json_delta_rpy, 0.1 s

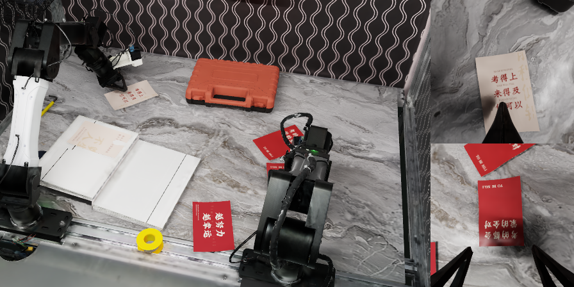R 206 -289 46, 46 16 -88, 19 -98 -7, 93. L 513 266 33, 26 -40 -88, -83 -56 1, 0. Camera -569 -286 938, 70 17 -70, 23 -97 0

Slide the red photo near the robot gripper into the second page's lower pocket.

{"right": {"position": {"x": -0.3, "y": -0.1, "z": -0.4}, "grip": 1.00}}
